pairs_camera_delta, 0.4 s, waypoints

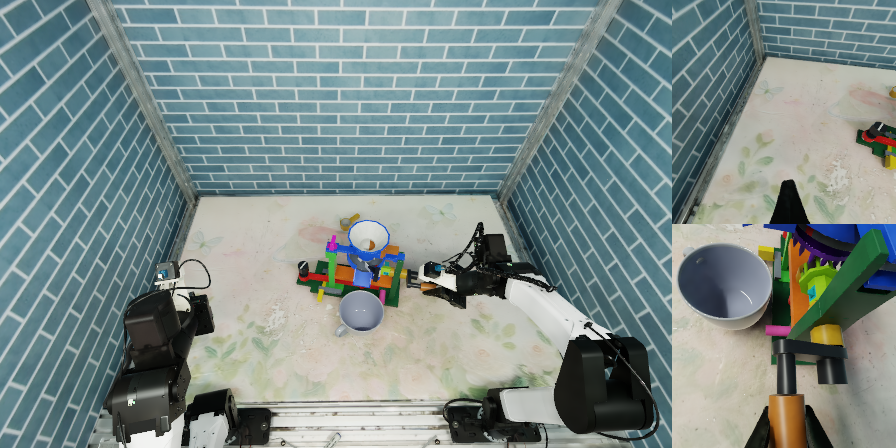R 236 165 854, -67 23 70, 18 -87 46, 22. L -289 146 664, -19 -32 93, 98 -16 14, 0. Camera 903, 1 -64 -77

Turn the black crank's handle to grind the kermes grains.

R: position x=+6 y=-43 z=-1 rotation rx=+6.1 ry=+1.1 rz=-0.8 grip=-2 | L: position x=+0 y=+0 z=+0
